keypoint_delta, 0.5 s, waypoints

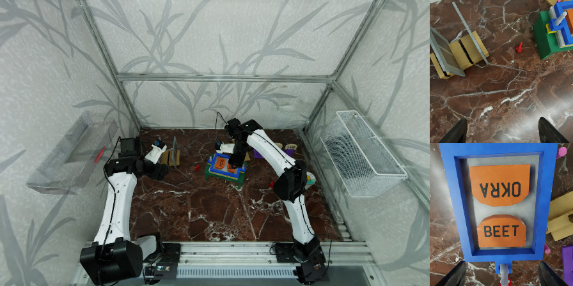R 109 724 485, -9 99 5, 32 -1 95, 72. L -232 654 404, 25 82 52, 90 0 -44, 72. Camera 886, 1 77 64, 100 -1 0

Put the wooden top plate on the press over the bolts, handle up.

R533502596435491601528475545 L500500500496500502504500498
